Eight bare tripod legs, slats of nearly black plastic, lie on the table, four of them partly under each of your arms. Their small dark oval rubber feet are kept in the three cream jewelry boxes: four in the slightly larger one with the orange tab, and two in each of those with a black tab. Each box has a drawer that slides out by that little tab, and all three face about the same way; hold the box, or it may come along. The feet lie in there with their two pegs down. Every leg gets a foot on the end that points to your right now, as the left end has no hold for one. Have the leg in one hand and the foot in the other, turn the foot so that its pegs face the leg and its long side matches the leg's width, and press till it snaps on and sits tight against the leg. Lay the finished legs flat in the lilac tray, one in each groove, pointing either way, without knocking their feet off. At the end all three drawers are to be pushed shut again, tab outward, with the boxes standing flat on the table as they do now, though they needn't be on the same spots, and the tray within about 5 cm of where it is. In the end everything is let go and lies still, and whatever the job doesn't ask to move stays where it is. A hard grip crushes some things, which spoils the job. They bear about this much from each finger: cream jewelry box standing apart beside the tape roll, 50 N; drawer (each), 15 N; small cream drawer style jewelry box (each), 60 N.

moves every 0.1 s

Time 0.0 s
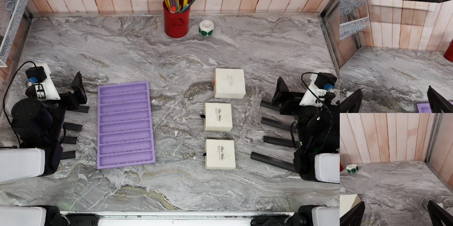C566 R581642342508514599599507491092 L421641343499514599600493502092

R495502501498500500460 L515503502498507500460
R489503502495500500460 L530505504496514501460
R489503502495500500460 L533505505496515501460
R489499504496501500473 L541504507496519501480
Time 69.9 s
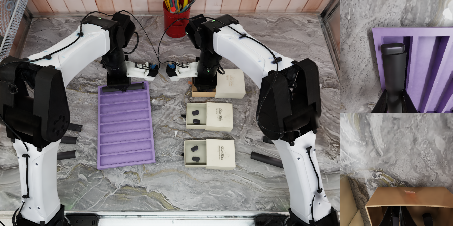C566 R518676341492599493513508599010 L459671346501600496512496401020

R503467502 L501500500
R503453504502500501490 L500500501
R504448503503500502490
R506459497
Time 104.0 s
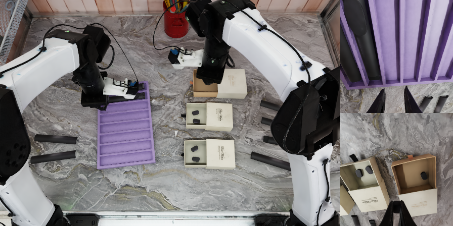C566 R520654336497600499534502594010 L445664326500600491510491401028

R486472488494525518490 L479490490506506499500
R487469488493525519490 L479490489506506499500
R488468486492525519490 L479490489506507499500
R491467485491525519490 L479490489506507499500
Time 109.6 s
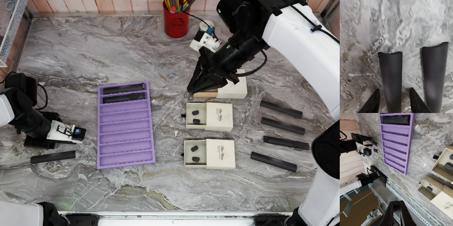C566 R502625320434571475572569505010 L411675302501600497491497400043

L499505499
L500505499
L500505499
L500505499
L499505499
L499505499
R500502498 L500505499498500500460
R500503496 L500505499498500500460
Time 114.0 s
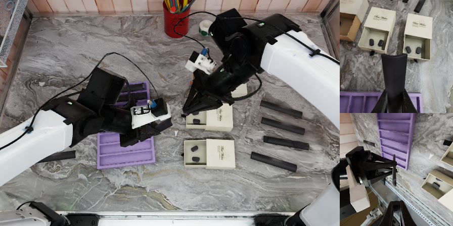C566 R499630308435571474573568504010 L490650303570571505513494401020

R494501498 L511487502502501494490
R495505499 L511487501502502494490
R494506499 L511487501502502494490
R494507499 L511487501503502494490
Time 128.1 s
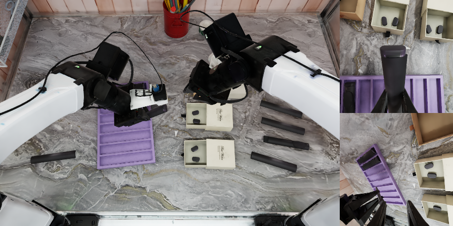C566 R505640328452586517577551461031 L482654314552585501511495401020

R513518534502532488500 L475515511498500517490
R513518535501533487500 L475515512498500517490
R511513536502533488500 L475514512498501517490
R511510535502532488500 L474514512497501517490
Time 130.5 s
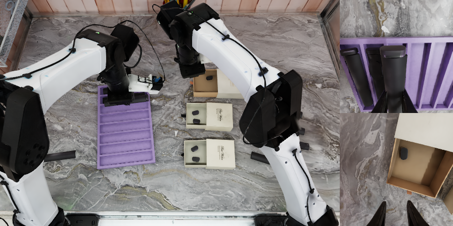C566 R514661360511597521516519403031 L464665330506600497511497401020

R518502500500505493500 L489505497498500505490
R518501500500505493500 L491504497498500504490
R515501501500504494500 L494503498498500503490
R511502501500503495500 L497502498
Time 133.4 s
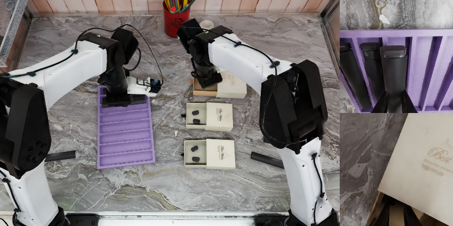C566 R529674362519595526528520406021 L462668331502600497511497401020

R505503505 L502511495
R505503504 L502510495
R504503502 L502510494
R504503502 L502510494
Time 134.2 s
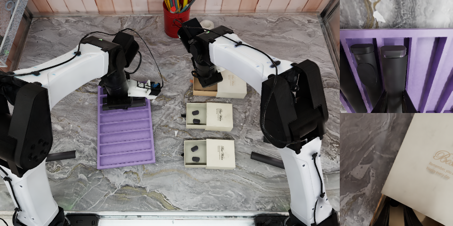C566 R529674363519594527529521406021 L461671330502600496512495401020

R504502501 L502500499
R504502501
R504502501
R504502501
R504502501
R503501500500504501500 L500499500501501500514
R503499500499508502500 L500499500501501500508
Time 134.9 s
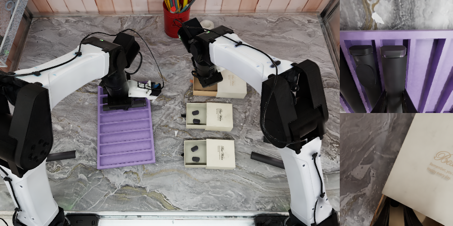C566 R529674363519594527528521406021 L462671329501600495512495401025

R504499500499513505500 L500498500501501500506
R505500500498517507500 L500496500
R503502499498514506500 L500485500
R499503498498509504500 L500473500
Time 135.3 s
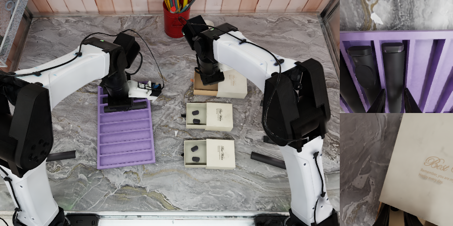C566 R532674364518595525515523404021 L462671329501600495512495401028

R497502498498504503500 L490466492
R496502497497503502500 L480461485
R496502497497502502500 L477465482
R496502497497502502500 L470477477500500500500
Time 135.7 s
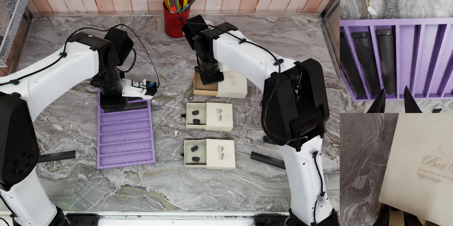C566 R532674364519595525513522403021 L459663326502600496511496401028

R497502497 L465490475
R497502498 L461498469
R498502498 L473496480
R498502498 L475493485504501499500
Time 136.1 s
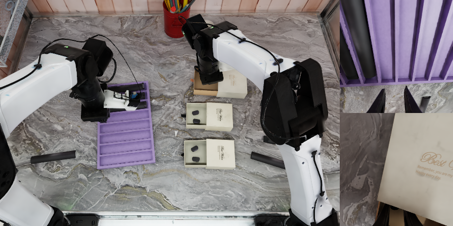C566 R532674363517596523511521403021 L448663316501600492513492401028

R499502498 L474494486505501499500
R499502499 L466497477503501499500
R500502499 L474495486503501499500
R500502499 L475495486504502499500
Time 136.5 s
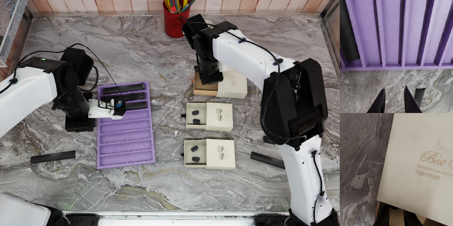C566 R532674363517596523511521403021 L439663309501600493514493401028

L473496484504502499500
L466498476503502500500
L475496484503502500500
L476497485503503500500
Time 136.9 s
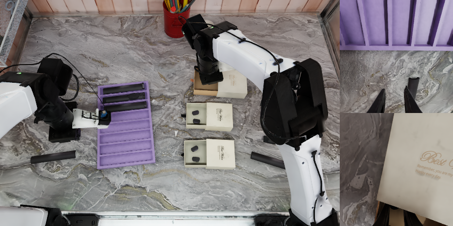C566 R532674363517596523511521403021 L430663303502600494514494401028

L473498482502503500500
L467499476
L475497482502502500500
L479497485502504500500
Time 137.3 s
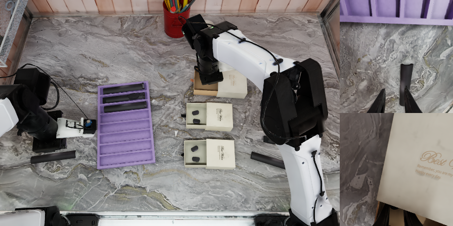C566 R532674363517596523511521403021 L422663297502600495516495401027

L482499486501504500500
L482499485501503500500
L485498487
L488498490501503500500
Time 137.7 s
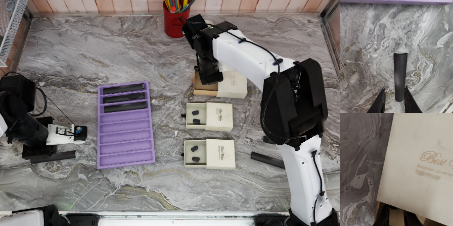C566 R532674363517596523511521403021 L417664293502600495515495401028

L490498492
L491498492
L491498492
L491498491
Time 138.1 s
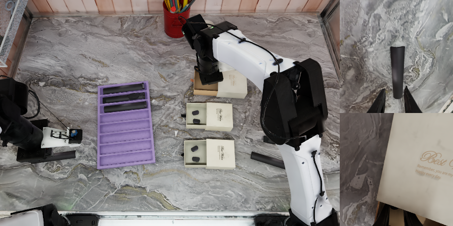C566 R532674363517596523511521403021 L414664291502600495514495401027

L492498491
L494498493
L497498495
L498498496
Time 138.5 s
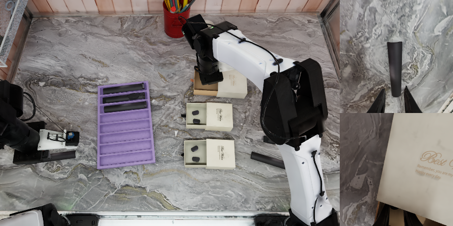C566 R532674363517596523511521403021 L413664290502600495513495401027

L499498496
L498497497
L498497497
L499498497
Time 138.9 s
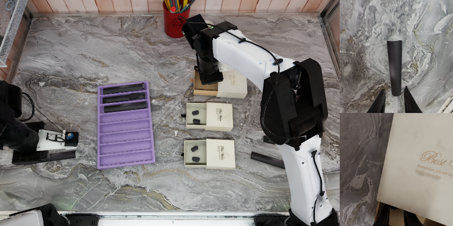C566 R532674363517596523511521403021 L412664290502600496513496401028

L500499497
L501500497
L500500498
hold
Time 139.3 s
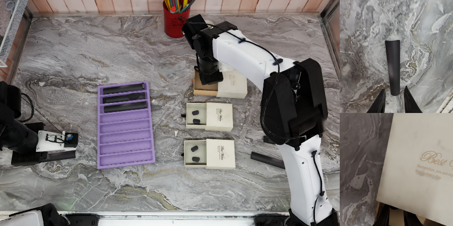C566 R532674363517596523511521403021 L412663289502600496512496401027

hold
hold
hold
R500500499500499500479 L501503500501499500516
R500500499500500500479 L501506500501499500516
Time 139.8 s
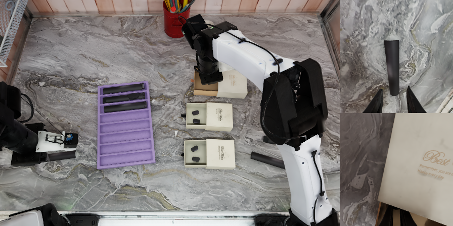C566 R531674364517596523511522403011 L412664289502600495512495401034

R501500498500500499490 L501509501501499500509
R501500498500500499490 L500509504
R501498498500500499490 L499510506
R502497498 L499511506
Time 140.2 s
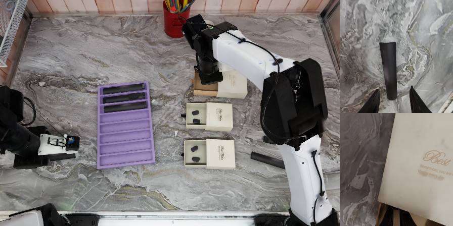C566 R531674364517596523511522403010 L412666288502600495512495401043

R499483494 L500512506
R497468491 L500512506
R495454487 L500512506502499501500
R493442485 L500511506
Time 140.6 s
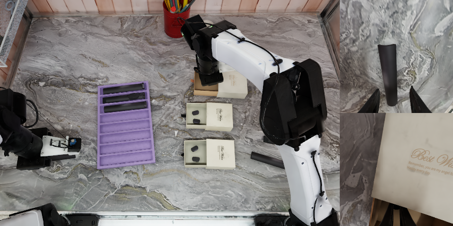C566 R531673360519596519512517402010 L412669287502600495512495401043

R492440492503500501490 L500509506
R492438494508496503490 L499508506
R493439492510491504490 L499508506
R492441490513484505490 L500509505
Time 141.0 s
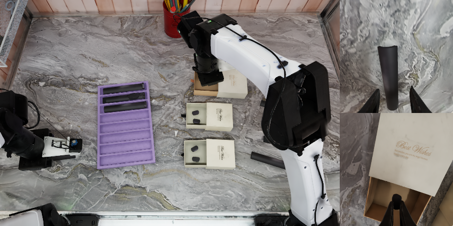C566 R530667356518597517515514402010 L412671288502600496513496401043

R488444493516478507490 L500509505
R486449496518475509490 L500509504
R484452499520473510490 L500508504
R482452502520473511490 L500507504
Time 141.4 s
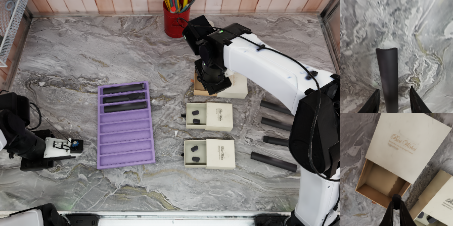C566 R527660348509597525538520409010 L412673288502600496513496401043

R480452504520472513490 L500507505
R479450506520472514490 L500506505
R480451504519472514490 L500505504
R481451503519472514490 L500504503
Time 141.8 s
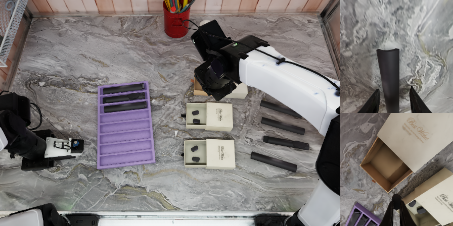C566 R523657344494595531555529422010 L412674288502600497513496401043

R481451502519472514490 L500504503
R482451501519472515490 L500504503
R484450502519472515490 L500504503
R484450501518473516490 L500503503
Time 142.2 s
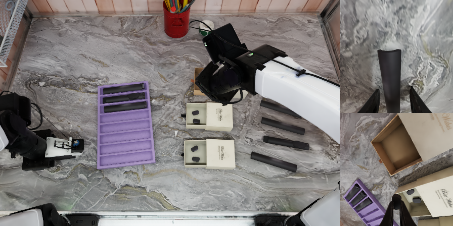C566 R517652338473591531571541443010 L412674289502600497514497401043

R483449500517473516490 L500503502
R483450498516472517490 L500502501
R483450496515472517490
R484451494514472517490
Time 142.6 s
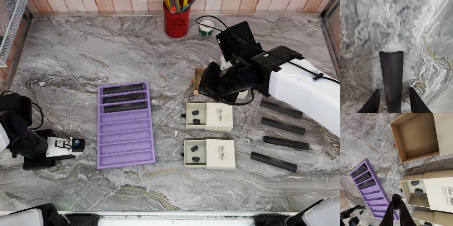C566 R513647334455586526577552463010 L412675289502600497514497401043

R484451492514472517490
R485452490513471517490 L500501500
R487453488513471517490
R487451487512471517490 L500502499
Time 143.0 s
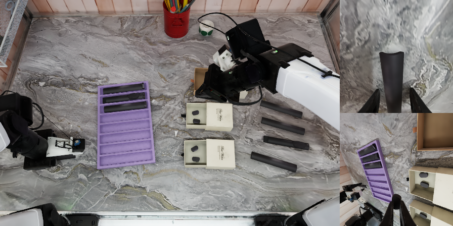C566 R510643329441580515577560481010 L412675289502600497514497401043

R486449488512472517490
R487453494511479515490
R488460494509480513490 L500502499
R491466493507481512490 L500503499
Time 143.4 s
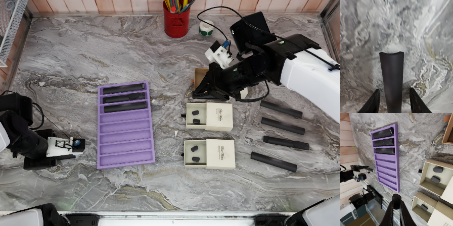C566 R506636323430571500571570500010 L412675289502600497514497401043

R492467493507482511490 L500503499
R494468496508487510490 L499503499
R494468496508488510490 L499503499
R494468497507488510490 L500503499
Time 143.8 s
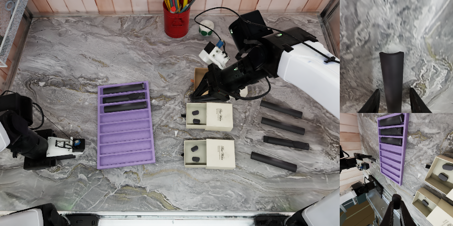C566 R505634319427567490567574508010 L412675289502600497514497401043

R494468498507488510490 L500504499
R494468497507487510490 L500504499
R495470497507489509490 L500504499
R496471499507492508490 L500504499
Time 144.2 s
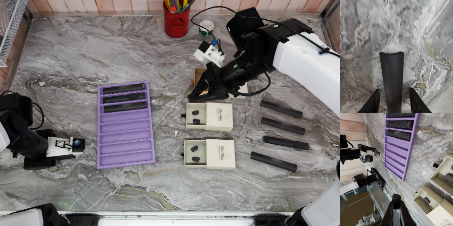C566 R504632317425564482562577514010 L412675289502600497514497401043

R497474500507496507490 L500504499
R498475502508498506490 L500504498
R498475504508499506490 L500504498
R498475505508499506490 L500504498
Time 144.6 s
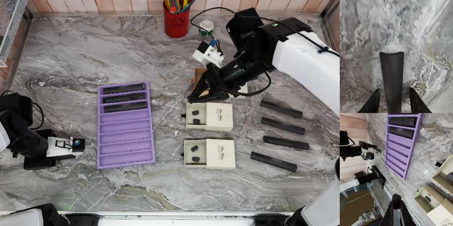C566 R504631316425563480561578516010 L412675289502600497514497401043

R498476505507499505490 L500504498
R498479503507499504490 L500504498
R499485500505500503490 L500504498
R500492499 L500504498
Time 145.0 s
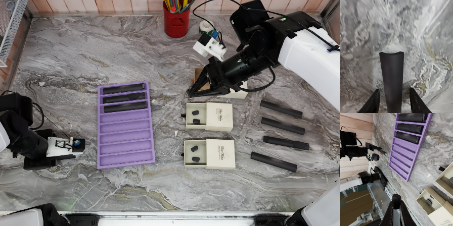C566 R503625317422561484557579521010 L412675289502600497514497401043

L500504498
R500504501 L500504498
R500505501 L500504498
R500505501 L500504498
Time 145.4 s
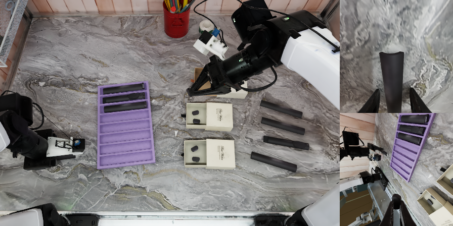C566 R503623317422560484557579522010 L412675289502600497514497401043

R500506501 L500504498
R500505500 L500504498
R501505500 L500504498
R501504500 L500504498
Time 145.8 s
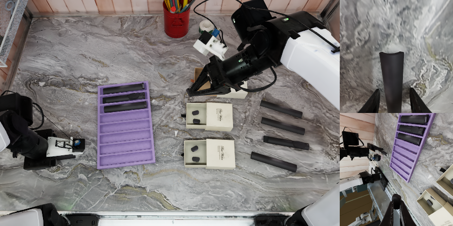C566 R503624317422560484557579522010 L412675289502600497514497401043

R500504500 L500504498
R500503500 L500504498
R500503500 L500504498
R500502500 L500504498
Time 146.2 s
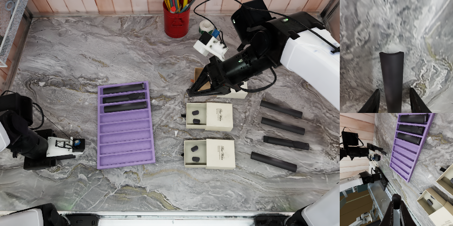C566 R503624317422560484557579521010 L412675289502600497514497401043

R500502500 L500504498
R499502499 L500504498499499500460
R499502497 L500504498499499500460
R498503496 L500502498499499500479
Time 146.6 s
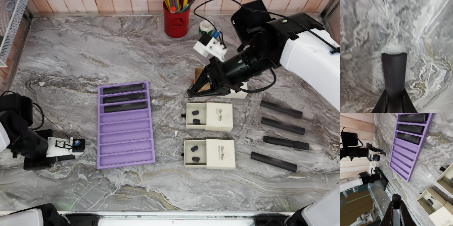C566 R503625317422560484557579520010 L412675289502600497514497401020

R497501495 L500501500500500500481
R497499495 L500501500500500500481
R497497494 L500501499500500500481
R496495493 L500490499
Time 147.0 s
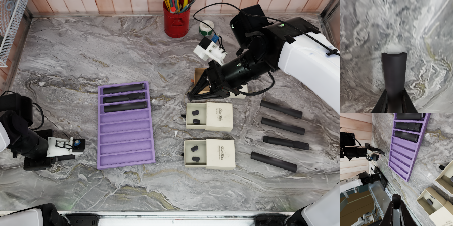C566 R503628316422561483558579518010 L412675289502600497514497401020

R495493492503499500490 L500479499
R496491492504499501491 L508467501500499498490
R496490492504499501491 L515456505502498496490
R497489493504499501491 L519456505502498494490
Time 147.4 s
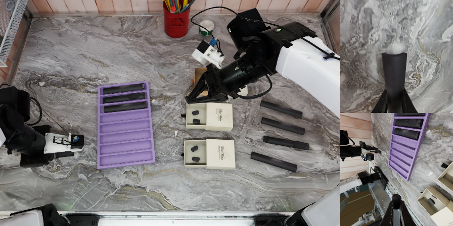C566 R502628315422560482558580517010 L414667290502600498514498401020

R497489494504499501491 L528461501500496491490
R497490494504499501491 L536466499499495488490
R497490493504499501490 L541467500500494486490
R497490493504499501491 L544471502502493485490
